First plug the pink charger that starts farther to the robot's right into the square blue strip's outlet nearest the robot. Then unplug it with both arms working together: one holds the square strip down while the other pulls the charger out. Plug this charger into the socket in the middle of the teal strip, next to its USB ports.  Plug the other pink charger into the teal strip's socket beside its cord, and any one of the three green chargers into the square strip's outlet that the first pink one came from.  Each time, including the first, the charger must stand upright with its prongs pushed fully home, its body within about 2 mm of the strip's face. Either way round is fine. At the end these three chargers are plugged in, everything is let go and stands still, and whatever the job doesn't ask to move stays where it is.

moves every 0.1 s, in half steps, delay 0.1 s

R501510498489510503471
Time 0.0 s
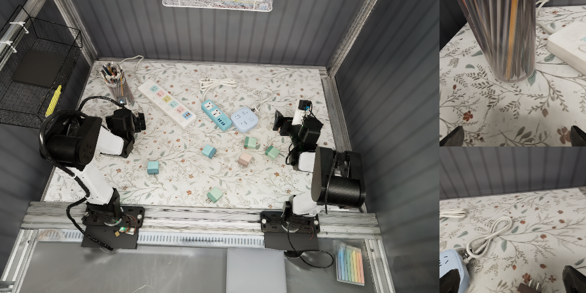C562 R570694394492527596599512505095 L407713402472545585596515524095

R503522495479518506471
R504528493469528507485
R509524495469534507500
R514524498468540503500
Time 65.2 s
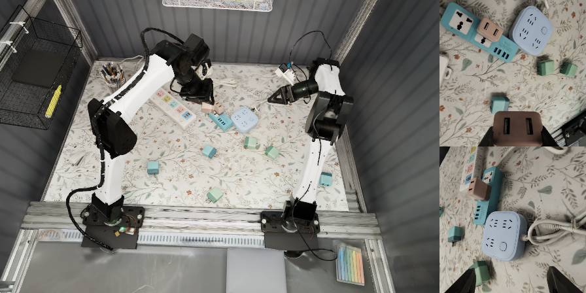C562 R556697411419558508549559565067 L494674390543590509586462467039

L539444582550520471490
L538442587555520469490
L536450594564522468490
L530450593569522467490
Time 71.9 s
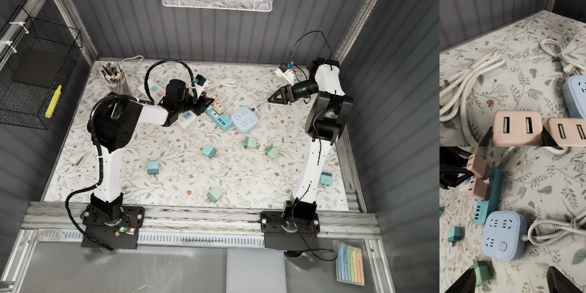C562 R556697411419558508549559565067 L494705420572538558565495424039

L502510499
L502508499
hold
hold
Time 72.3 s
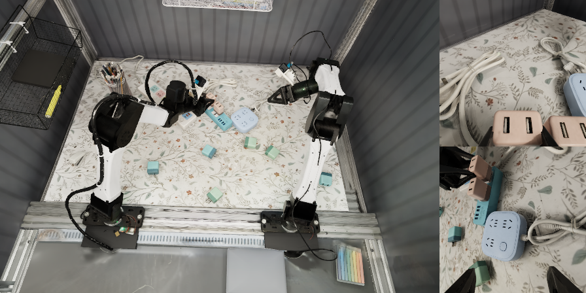C562 R556697411419558508549559565067 L494706420572538558565495424039

L500512500
L500522500
L497532497497500503490
L496538493491500505490
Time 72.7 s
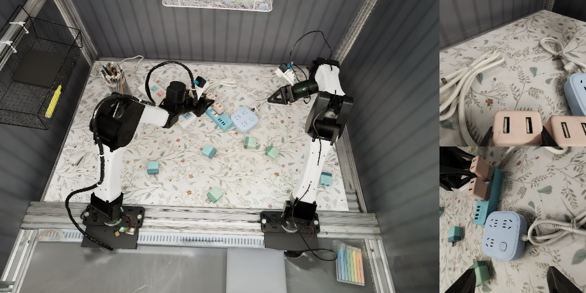C562 R556697411419558508549559565067 L495706420572537558564495424039

L493544490488498508490
L492550488486498508490
L490550488486498508490
L493550490486498508490
L492550488486498508490
L492550488486498508490
L487572483479498513490
L482596476470498517490
L478616469464496519490
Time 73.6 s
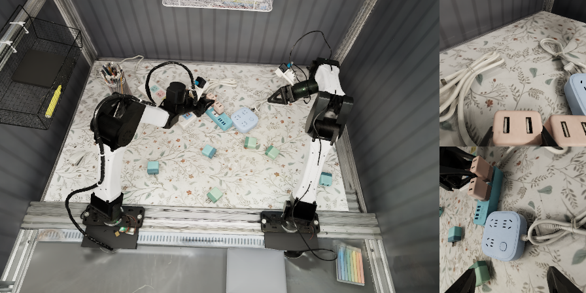C562 R556697411419558508549559565067 L495706420573536558564495423039

L475638464457496523490
L475636464457496523490
L474634462456496526490
L475622464459496523490
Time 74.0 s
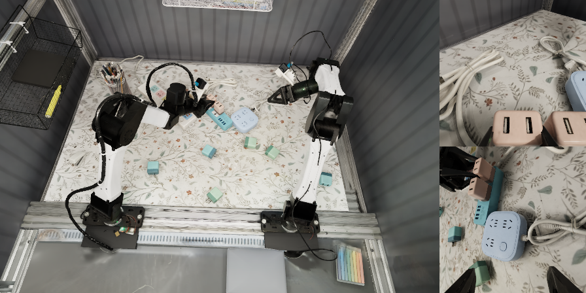C562 R556697411419558508549559565067 L495708420573536558564496423039

L482584474469496516490
L489546484480496510490
L493522492487496506490
L498498499496498501490
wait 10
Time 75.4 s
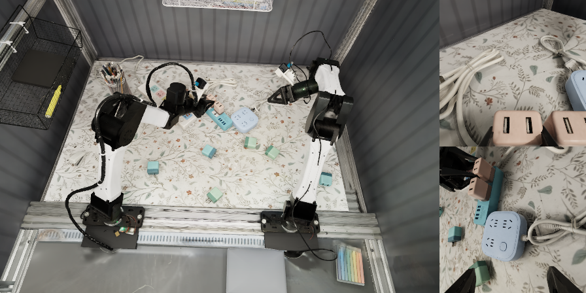C562 R556697411419558508549559565067 L495708420572537558564496423039

hold
hold
hold
R500506473510502499500 L500500500498500501514
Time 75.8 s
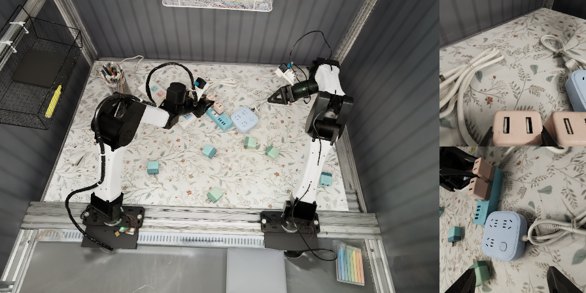C562 R556697411419558508549559565067 L494708420572538558564495423039

R502512445518504497500 L500500500500500500510
R505510425529506493500 L494488495500500500507
R515490439549508489500 L493462496507500496500
R521484458555508488500 L488450493511500495500
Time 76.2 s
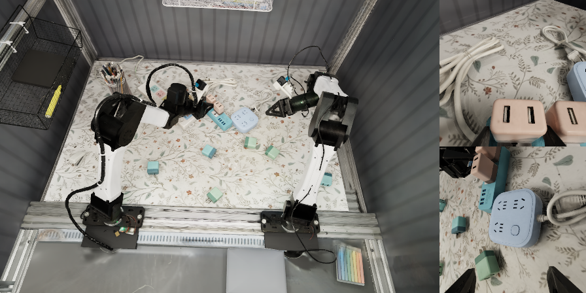C562 R555702396419558510550558564067 L493712419570544556565492424049

R520494461554506486500 L480430489513502494500
R516506457552506485500 L476416488515502493500
R514510448548506486500 L473414485515502493500
R516508447549506483500 L473418473515504493500
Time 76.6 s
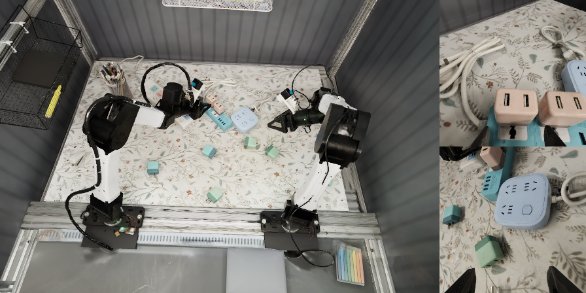C562 R556704382423559525556542571067 L488703415569543558566492426049

R519506451551506483500 L473426460513504494500
R517508453549504481500 L474434454511506495500
R516510457545504482500 L479438458513506494500
R514508464541502484500 L482444468513506494500
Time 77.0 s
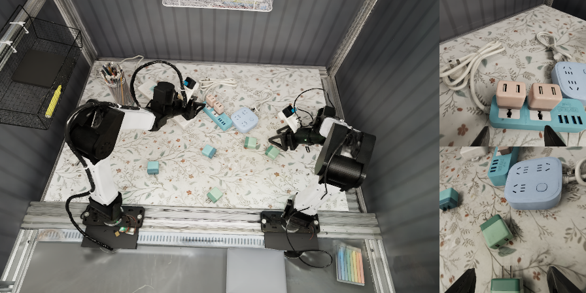C562 R557706370428558538561526575067 L483697408569543558567492426049

R515506473537502485500 L488452474513506494500
R513504480533502486500 L492458479511506497500
R510500493526500488500 L497464489511506497500
R507500496522500491500 L501468496513506496500
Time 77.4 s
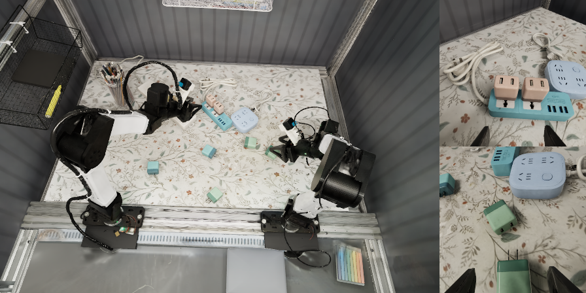C562 R558708365431558545563515576067 L481694404569543558567492426049

R507502496521500492500 L502472501513506496500
R505504490519502492500 L503476503513506496500
R506502492517502493500 L505472503513506496500
R507502496519502492500 L505472503513506496500
